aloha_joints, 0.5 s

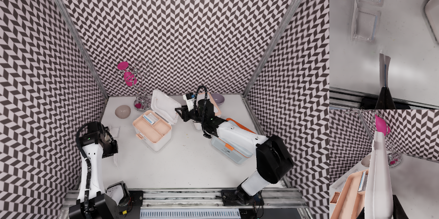R joints 32 95 65 12 -17 13, 407 4 239, 62 73 -29, 66 -69 -31, 24. L joints 21 62 57 -71 4 6, 194 362 154, 24 1 -97, 24 -97 5, 1. Camera -109 62 878, 63 2 -78, 0 -100 -3
[0.362, 1.082, 0.988, -1.239, 0.076, 0.099, 0.01, 0.558, 1.654, 1.130, 0.216, -0.291, 0.228, 0.25]

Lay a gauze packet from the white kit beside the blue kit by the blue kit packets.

[0.814, 1.243, 0.794, -0.904, 0.226, 0.781, 0.00, 0.558, 1.654, 1.130, 0.216, -0.291, 0.228, 0.19]
